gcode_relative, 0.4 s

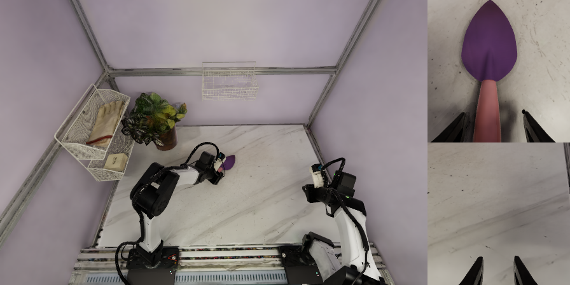R 236 -353 131, 63 6 -77, 8 -100 -1, 32. L 378 42 25, 43 -44 -79, -69 -72 2, 60. Camera -117 63 888, 63 -1 -77, -2 -100 0

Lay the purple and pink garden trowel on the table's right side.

T1 G91 G1 X0.0 Y0.0 Z0.0 A0.0 B0.0 C0.0 S32.1
T2 G91 G1 X1.1 Y-1.0 Z-11.6 A-0.2 B-0.1 C0.0 S59.9
